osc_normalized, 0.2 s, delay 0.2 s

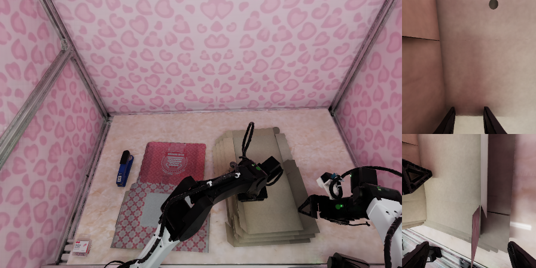R 187 -272 105, 25 47 -85, -3 -87 -49, 89. L 290 -90 26, 19 -7 -98, 1 -100 8, 32. Camera -100 65 897, 63 2 -78, -3 -100 -5

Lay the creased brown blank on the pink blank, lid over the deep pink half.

[0.152, -0.022, -0.005, -0.014, 0.002, -0.005, -0.72, -0.002, -0.005, 0.082, 0.000, 0.000, 0.000, 0.29]
